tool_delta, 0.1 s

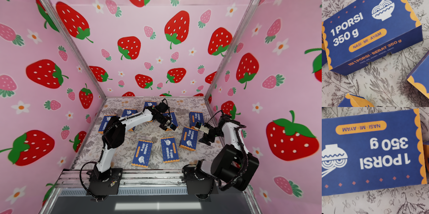R 295 673 290, -37 91 21, 45 -2 89, 90. L 87 677 349, 68 71 -21, -60 36 -72, 0. Camera 800, 0 77 64, 100 0 0

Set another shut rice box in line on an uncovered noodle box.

R462494540507508487501 L504492566502510503500
